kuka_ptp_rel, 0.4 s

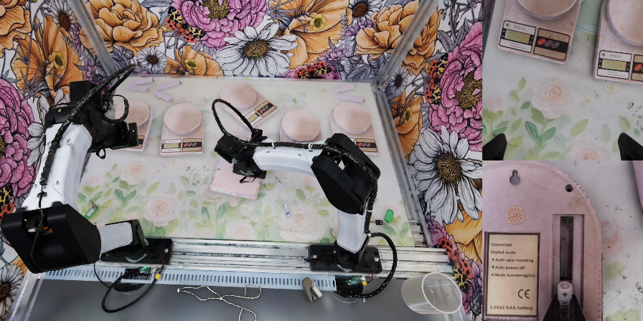R joints 55 110 71 -40 25 63, 279 -30 49, 45 -10 -89, -19 -98 1, 10. L joints 12 69 64 -60 0 1, 266 362 194, 40 8 -91, 21 -98 0, 93. Camera -167 -12 842, 51 2 -86, 4 -100 0

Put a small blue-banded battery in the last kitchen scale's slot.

R: PTP_REL {A1 0.10, A2 0.00, A3 0.13, A4 -0.17, A5 0.01, A6 0.11}
R: GRIP(0.0)
L: GRIP(93.0)
